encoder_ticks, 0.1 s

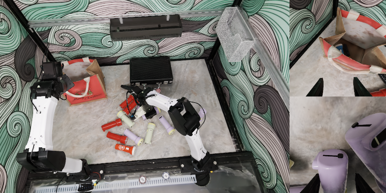R joints 39 123 90 -58 4 -74, 317 -60 24, 5 -6 -100, 91 40 2, 55. L joints 1 87 96 -62 -16 -30, 380 358 302, 60 29 -75, 55 -82 13, 46. Camera -111 -27 979, 50 -2 -87, -7 -100 -2
2492,3444,3077,1383,2097,1204,55,2057,3035,3146,1348,1861,1705,46

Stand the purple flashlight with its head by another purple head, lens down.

2490,3444,3061,1386,2098,1204,55,2057,3035,3146,1348,1861,1705,46
